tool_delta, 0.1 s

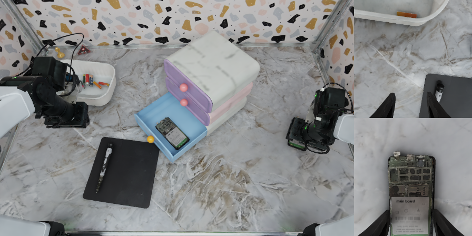R 389 681 314, 14 94 31, 92 -1 -40, 56. L -302 595 330, 0 97 25, 100 0 -1, 44. Camera 697, -1 87 50, 100 2 0

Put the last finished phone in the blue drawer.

R501500487500499500489 L500500500500500500499
